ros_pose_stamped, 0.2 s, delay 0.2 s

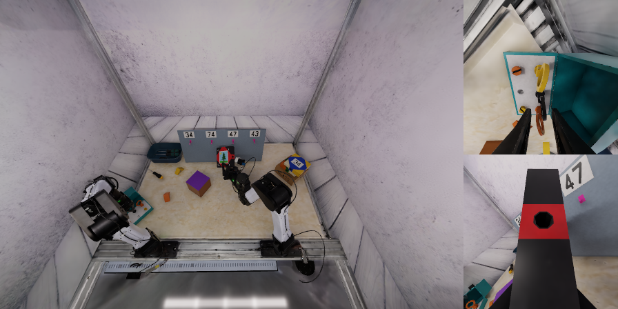R 412 -29 167, 85 52 6, 45 -68 -58, 30. L 187 493 81, 2 -1 -100, 58 82 0, 29. Camera -142 -67 893, 66 0 -75, 0 -100 0
right_pose: {position: {x: 0.4124, y: -0.0293, z: 0.1674}, orientation: {x: -0.687, y: 0.025, z: -0.606, w: 0.401}}
right_gripper: {position: 0.0299}
left_pose: {position: {x: 0.1869, y: 0.4927, z: 0.0807}, orientation: {x: 0.304, y: 0.953, z: -0.002, w: 0.012}}
left_gripper: {position: 0.0287}

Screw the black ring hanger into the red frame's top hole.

right_pose: {position: {x: 0.4125, y: -0.0292, z: 0.1675}, orientation: {x: -0.687, y: 0.025, z: -0.606, w: 0.401}}
right_gripper: {position: 0.0000}
left_pose: {position: {x: 0.1913, y: 0.4951, z: 0.0638}, orientation: {x: 0.300, y: 0.954, z: 0.007, w: 0.020}}
left_gripper: {position: 0.0278}
